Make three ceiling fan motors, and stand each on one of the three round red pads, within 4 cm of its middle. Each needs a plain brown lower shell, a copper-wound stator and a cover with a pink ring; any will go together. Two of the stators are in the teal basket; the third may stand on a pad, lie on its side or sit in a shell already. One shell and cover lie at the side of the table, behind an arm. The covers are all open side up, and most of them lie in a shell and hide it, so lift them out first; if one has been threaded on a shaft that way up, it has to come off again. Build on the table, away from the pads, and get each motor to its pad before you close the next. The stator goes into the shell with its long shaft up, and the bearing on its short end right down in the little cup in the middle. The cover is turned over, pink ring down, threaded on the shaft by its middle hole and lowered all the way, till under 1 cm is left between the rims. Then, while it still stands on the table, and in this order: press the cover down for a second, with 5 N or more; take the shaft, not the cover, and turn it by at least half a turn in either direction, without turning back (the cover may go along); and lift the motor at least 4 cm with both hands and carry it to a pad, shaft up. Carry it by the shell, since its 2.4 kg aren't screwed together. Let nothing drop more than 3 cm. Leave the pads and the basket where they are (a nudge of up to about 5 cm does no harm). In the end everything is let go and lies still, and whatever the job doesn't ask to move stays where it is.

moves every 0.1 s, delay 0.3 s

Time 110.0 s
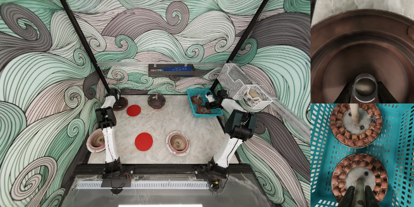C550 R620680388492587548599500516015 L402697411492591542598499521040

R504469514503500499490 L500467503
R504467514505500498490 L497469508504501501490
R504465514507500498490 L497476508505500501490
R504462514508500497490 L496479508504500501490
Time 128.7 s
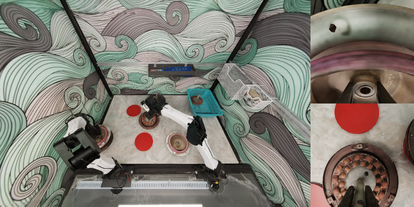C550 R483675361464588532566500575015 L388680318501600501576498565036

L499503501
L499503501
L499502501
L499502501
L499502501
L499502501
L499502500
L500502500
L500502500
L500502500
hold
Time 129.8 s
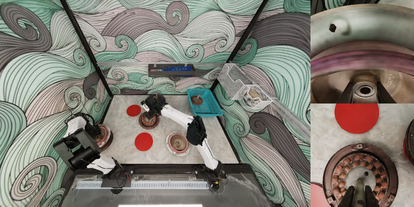C550 R483675361464588532566500575015 L388680318501600502576498565036

hold
hold
hold
R501501500
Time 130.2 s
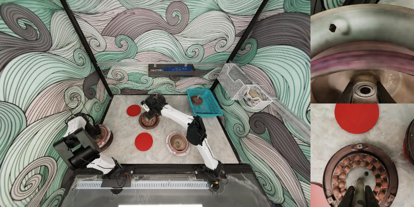C550 R483675361464588532566500575015 L388681318501600501576498565036

R501502500
R502504500
R501505500
R501503501
R501503500
hold
R500496500
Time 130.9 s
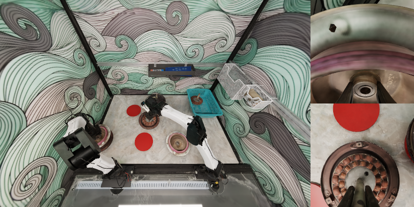C550 R483678361465588532566499575015 L388681318501600501576498565036

R500494500
R500494500
R500494500
R500495500
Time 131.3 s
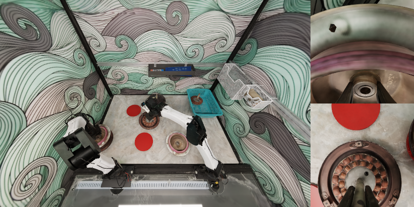C550 R484679360465588531566499575015 L388681318501600501576498565036

R500495500
R500495500
R499495501
R500495501
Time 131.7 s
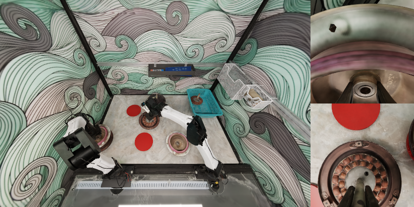C550 R484679360465588532566499575015 L388681318501600501576498565036

R500495501
R500495501
R500497500
R499498500
hold
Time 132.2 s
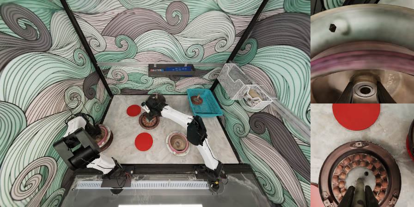C550 R484678360464588532566500575015 L388681318501600501576498565036

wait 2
R499503500 L508499505502498498490
R499506500 L516499511504497495490
R499508501 L528497517506495491490
R499511501 L538495522507494487490
R499511501 L536494519506495487490
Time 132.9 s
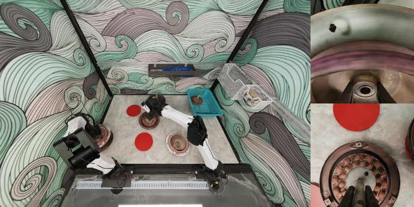C550 R484678360464588532566500575015 L389681319502600502575497566036

R499511501 L539492519506493485490
R499509501 L541490519507491484490
R499508501 L538490518506492485490
R499507501500501501526 L542488521507491483490
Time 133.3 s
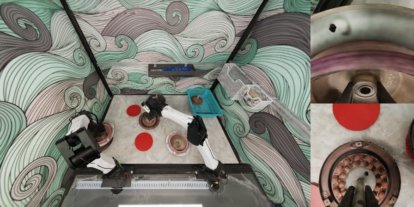C550 R484679360464588532566500575015 L398680324512599508572486568036

R499507501500501501526 L544486522508490481490
R501510499499501499520 L538487518507491484490
R513534488490501490500 L541486520507490481490
R518568483483501483500 L530487515506492486490
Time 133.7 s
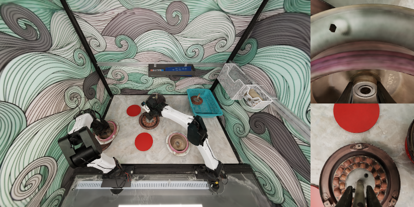C550 R482673362460584536566500575029 L406680329522597513566476571036

R520575482482501481500 L522489511506494489490
R518573483483501482500 L515490506505496492490
R518573484483501482500 L512491504505497494490
R518573484483501482500 L511492503504498494490
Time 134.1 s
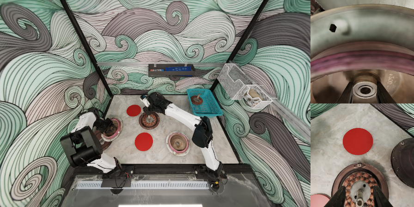C550 R479659365451575545566499575040 L414678333532593518557466575036

R518573484483501482500 L511492503504499494490
R517570484484501483500 L510493503504499495490
R518549483486501485500 L521491509505497490490
R519520482489500488500 L531491515505494485490
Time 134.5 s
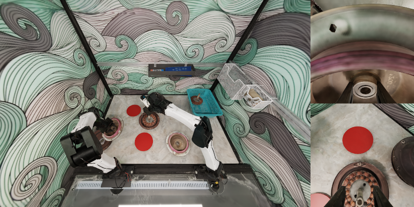C550 R479661364452576543566499575040 L414677334533592519555464575036

R519489483492500492500 L538490521506492481490
R514482488496500495500 L528493517505493485490
R510472488498500498505 L526491518506492484490
R509470486498500499505 L525489521506491483490
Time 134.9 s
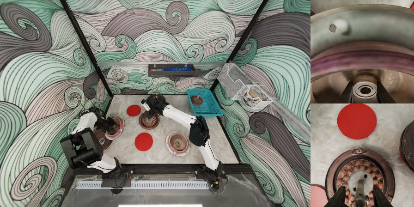C550 R483672361461585535566500575040 L420675336541588524549457576036

R504458481498501503500 L529486524508490480490
R498445478500503508500 L532484526509491477490
R499452481500502508500 L524486520508493482490
R492453475499503510500 L519484520508494483490
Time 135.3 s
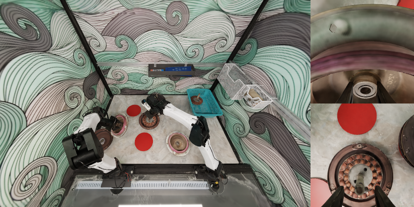C550 R485668359463587533567500574044 L429674340552580531534448578036

R488457472497503512500 L517483520509495483490
R486458470496504513500 L518483520509496483490
R483455466496505516500 L520481519510496481490
R481454465495506518500 L520480519510497481490
